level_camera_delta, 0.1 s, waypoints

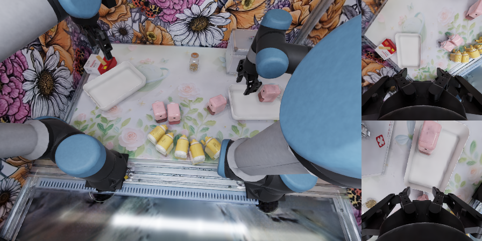R 272 570 472, 0 100 0, 28 0 -96, 64. L -264 385 469, -3 100 -1, 70 1 -71, 85. Camera 689, 0 88 47, 100 0 0

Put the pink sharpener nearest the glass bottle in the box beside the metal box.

R395512453500479500501 L500500500
